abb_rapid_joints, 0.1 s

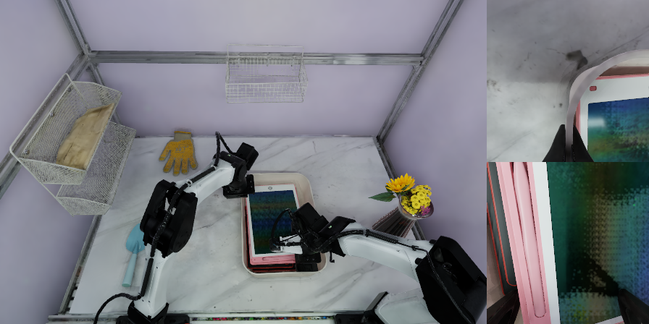R joints 40 82 42 -31 0 -53, 217 -117 43, 23 21 -95, 97 2 24, 94. L joints -32 123 99 -51 -1 -34, 407 57 68, 23 -13 -96, 2 -99 14, 4. Camera -126 65 895, 63 -1 -77, -1 -100 1
T_ROB_R: MoveAbsJ [39.8,81.9,42.0,-31.0,-0.2,-52.6], vmax, fine, tool0;
T_ROB_R: g_MoveTo 94.0;
T_ROB_L: MoveAbsJ [-31.6,122.8,99.0,-50.9,-1.3,-33.6], vmax, fine, tool0;
T_ROB_L: g_MoveTo 4.2;

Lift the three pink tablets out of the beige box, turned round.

T_ROB_R: MoveAbsJ [40.0,81.6,42.2,-31.2,0.4,-52.4], vmax, fine, tool0;
T_ROB_R: g_MoveTo 94.5;
T_ROB_L: g_MoveTo 0.0;
